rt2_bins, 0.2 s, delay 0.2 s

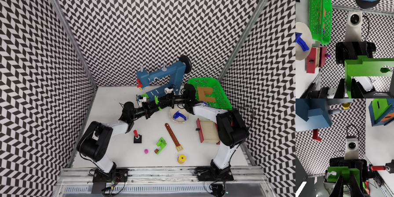R 372 3 252, 2 100 -7, -11 -7 -99, 13. L 335 19 235, 33 -95 2, 9 6 99, 8. Camera -120 72 884, 63 1 -78, -1 -100 -2

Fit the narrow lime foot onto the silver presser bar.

0 127 126 128 128 129 128 173 128 128 128 128 128 128 255
